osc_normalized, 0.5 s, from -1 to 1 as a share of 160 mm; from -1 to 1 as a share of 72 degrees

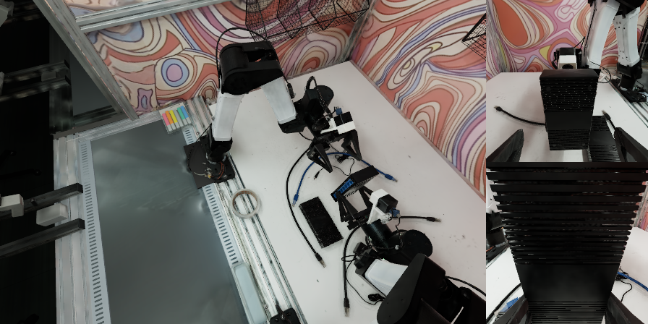R 297 -8 114, 0 100 -2, 100 0 -1, 67. L 299 60 169, -1 -100 -1, -100 1 2, 90. Camera -62 -102 710, 18 44 -88, 92 -38 0

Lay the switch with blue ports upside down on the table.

[0.000, 0.000, 0.000, 0.000, 0.000, 0.000, -0.21, 0.002, -0.001, -0.001, 0.000, -0.004, -0.002, -0.97]
